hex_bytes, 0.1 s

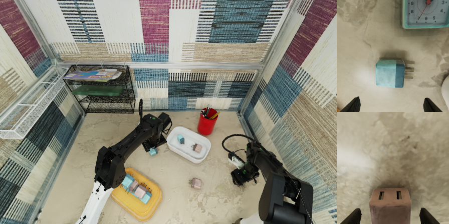R 375 811 294, 0 100 -1, 92 0 39, 67. L -74 762 454, -9 99 13, 86 1 51, 74. Camera 840, 1 73 69, 100 -1 0

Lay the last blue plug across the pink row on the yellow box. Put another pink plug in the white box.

80080080080080080047F80380181580280680F309
